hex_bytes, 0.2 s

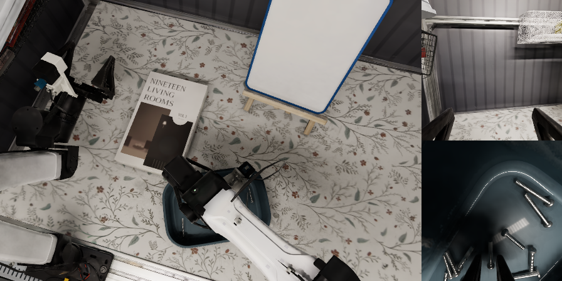R 20 725 86, 15 98 13, 67 0 -75, 16. L -254 521 367, 38 -26 89, 92 2 -39, 90. Camera 750, 0 95 32, 100 0 0

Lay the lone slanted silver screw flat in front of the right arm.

7EC7FC822800800800D1C800800800800800800000
